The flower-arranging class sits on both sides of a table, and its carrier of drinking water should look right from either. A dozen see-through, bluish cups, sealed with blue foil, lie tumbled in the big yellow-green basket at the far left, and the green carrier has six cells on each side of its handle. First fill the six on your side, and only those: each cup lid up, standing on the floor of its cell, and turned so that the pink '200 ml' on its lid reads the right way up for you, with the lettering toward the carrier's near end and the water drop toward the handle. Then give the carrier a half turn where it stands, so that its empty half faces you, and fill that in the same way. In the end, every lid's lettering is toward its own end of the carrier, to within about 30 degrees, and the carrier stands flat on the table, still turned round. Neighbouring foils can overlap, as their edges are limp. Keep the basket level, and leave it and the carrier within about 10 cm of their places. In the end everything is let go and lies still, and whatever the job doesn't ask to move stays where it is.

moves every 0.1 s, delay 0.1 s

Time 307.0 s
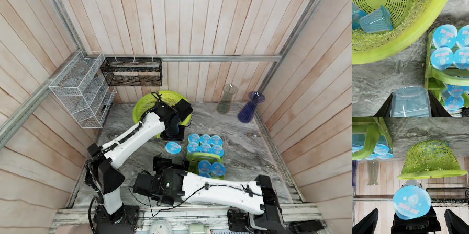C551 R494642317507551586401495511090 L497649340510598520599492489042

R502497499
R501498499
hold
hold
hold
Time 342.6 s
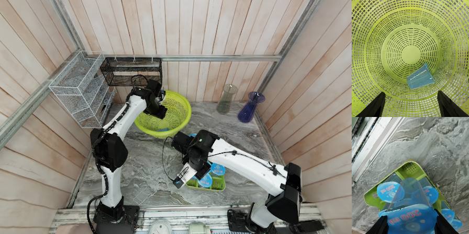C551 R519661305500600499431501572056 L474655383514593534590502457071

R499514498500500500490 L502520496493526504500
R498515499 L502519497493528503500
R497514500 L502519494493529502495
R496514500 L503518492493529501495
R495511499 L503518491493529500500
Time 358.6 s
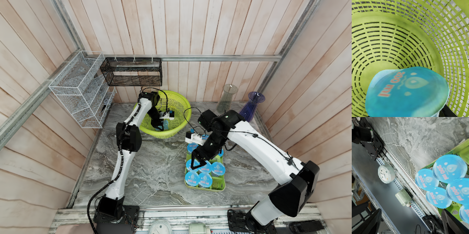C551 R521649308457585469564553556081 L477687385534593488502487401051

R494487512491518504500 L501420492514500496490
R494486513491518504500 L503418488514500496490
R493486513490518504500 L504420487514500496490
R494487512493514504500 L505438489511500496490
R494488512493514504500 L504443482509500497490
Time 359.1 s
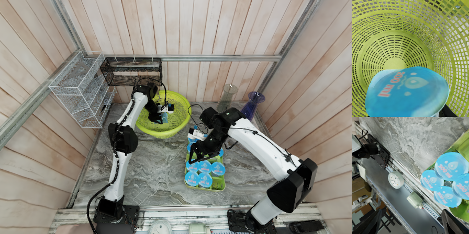C551 R520647310450581468573559536081 L477668384535594501501501400051

R494487512493515504500 L502442477508500497490
R494487515492517504500 L502435473510500497490
R494487513494514504500 L502438479510499496490
R494487515494514504505 L501440474510499496490
R493487515493514505505 L499444470509498497490
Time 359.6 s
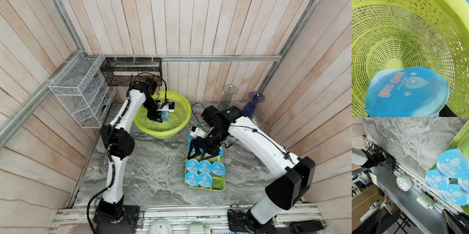C551 R519646312446577467577561518082 L478655378535593506498507400051

R493487518492516505500 L497445464508498497490
R494488515494513504500 L500448473509498496490
R494487516494513504500 L499451470509497496490
R493486517493514505500 L497456465508496496490
R494486519491516505500 L495458457507496497490
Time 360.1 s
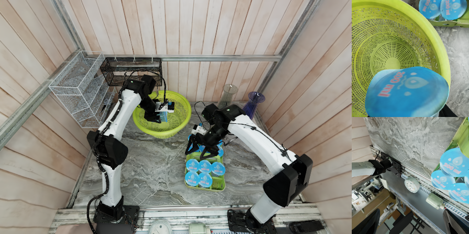C551 R517645315441574467578563500086 L478645367534593511498512401051

R495488516493513505500 L497459468508496496490
R494488516493513505500 L496462468509496495490
R494487517493514505500 L495470464508495495490
R493487520491515505500 L493476455507495496490
R494487518494512504500 L497473466508495495490
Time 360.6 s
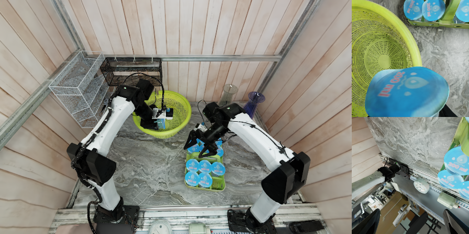C551 R516644319435569468576563481086 L476640353533594513499514401051

R494487519493513504500 L499476469510494494490
R494486519492513505500 L499484469510493493490
R494486521491515505500 L498493460509492494490
R496487518494512505500 L499486473509493493490
R495487519492513505505 L506489480512491491490
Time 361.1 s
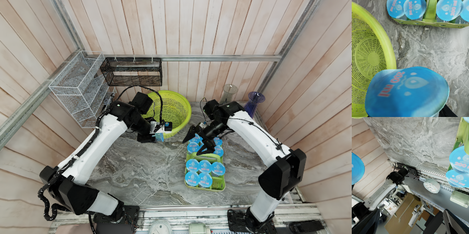C551 R514643323430565470571560464086 L475642336532593518502518402051

R494486522490514506505 L513498484513488489490
R494486523490514506500 L514505482512488489490
R494487524489514506500 L524499492514486485490
R495486522490514505500 L532492507518483482490
R495485521491512505500 L534489513517484481490
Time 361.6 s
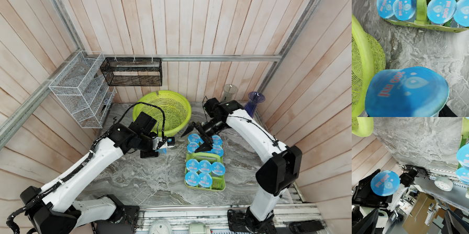C551 R512642328425560471564555446090 L479650327533590527509526404051

R496486517494510505500 L533484516515485481490
R497487515496508505500 L529476520514485481490
R499488512498506504500 L527472519513487481490
R500489511499505504500 L525473515511489483490
R500490510500504504500 L520476513510491485490
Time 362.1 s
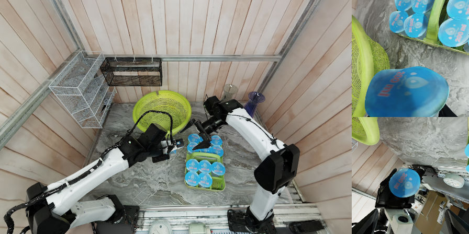C551 R510640331422556473558550436090 L489654329538583541523534409051

R499490510500504504500 L517477511508492487490
R500491510501503503500 L515479510507493488490
R500491509501503503500 L515479509507494488490
R500491509502502503500 L514479508506494488490
R500491509502502503500 L514479508506495488490
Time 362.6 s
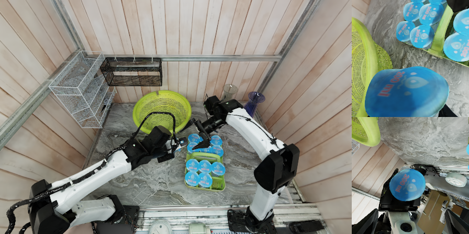C551 R510640332421555473557549434090 L494654331541578547530537412051

R500492507502502503500 L512478508506495489490
R500495504 L509478507505496490490
R500497502 L507478506505496491490
L506479506504497492490
L505479505504497492490
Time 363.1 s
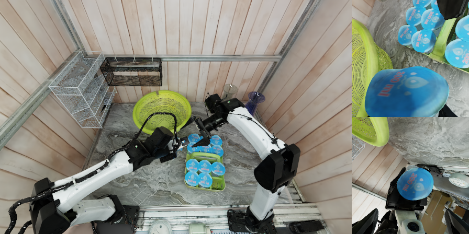C551 R510638334419553476554551433090 L496654331542576549533538413051

L505479505504497492490
L505479504504498492490
L504481503504499494490
L503484502503499495490
L502488501502500497490
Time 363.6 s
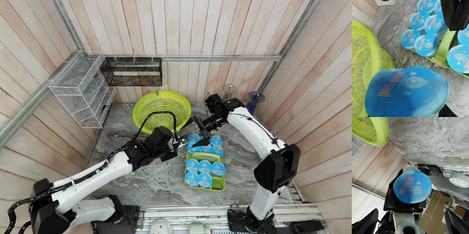C551 R510638334419553476554552433090 L497651332544573552536538415051

L501492501
L501495501
L500498500
hold
hold
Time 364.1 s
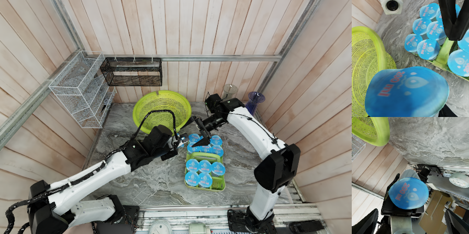C551 R510638334419553476554552433090 L497649333546571553538539416051

hold
R499501499
R498501499
R495503499
R493504499500499500500
R491506499500498501500
R487508498
R484510497499497501500
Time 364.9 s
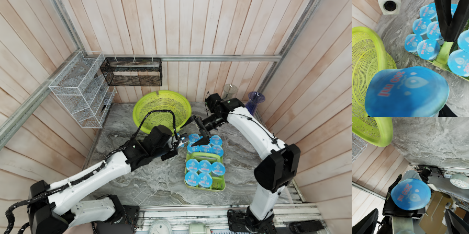C551 R509638335418553477553553434090 L497649333546571553537539416051

R482513496498497501500
R483516496497498500500
R485517496496499500500
R486517496496499499500
R487516496497499499500
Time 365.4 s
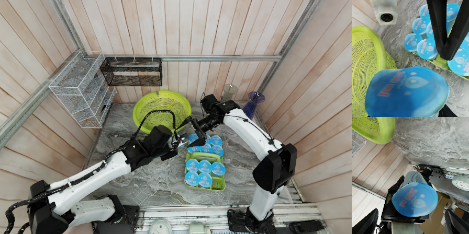C551 R505639334418552476554555436090 L497649333546572553537539416051

R487515496
R489516496
R490514496
R491514496
R493513496
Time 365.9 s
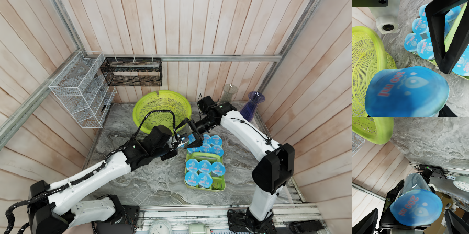C551 R502641333418551475554554435090 L497649333546572553537539416051

R495512496
R496510497
R496510497
R497510496
R497510496
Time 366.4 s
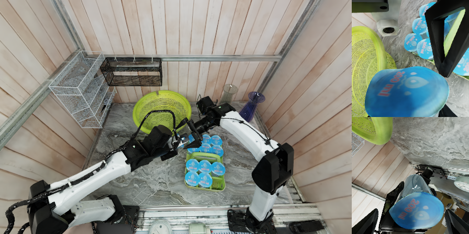C551 R501641333418551475553554435090 L497649333546572553537539416051

R497509497
R498507499
R499505500
R500505501
R500503501
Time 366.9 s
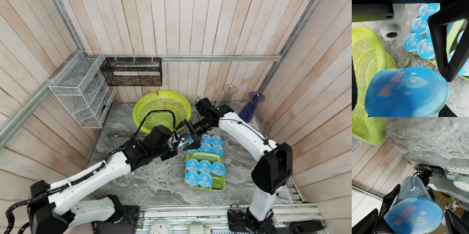C551 R500643332418551474554553435090 L497649333546572553537539416051

R500502501
hold
hold
hold
hold
R500499500500500501460
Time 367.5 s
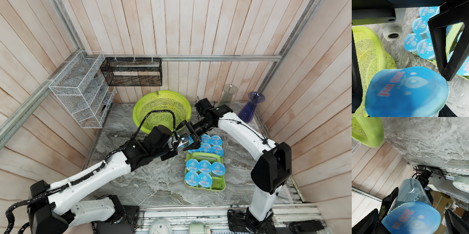C551 R500644332419552474555552435090 L497649333546572553537539416051

R500499500500500501460
R500499500500500501460
R500498500500500501460
R500498500500500501460
R500498500500500501460
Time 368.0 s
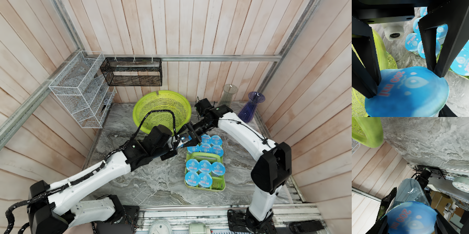C551 R500644332419552474555552435056 L497649333545571553538539416051

R500498500500500501460
R500498500 L501501499500500500525
R500498500 L501501499500500500525
R500498500 L501500499500500500523
R500498500
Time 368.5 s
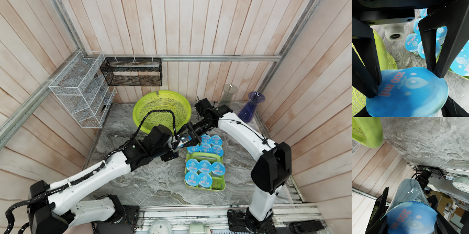C551 R500644332419552474555552435056 L497648333545571554538539416075

R500498499
R500498499 L499502500
R500498499 L496501498
R500497499 L494499496
R503497500502499500490 L487495492
R506497500505499500490 L481492489
R514497500510496499490 L470489488
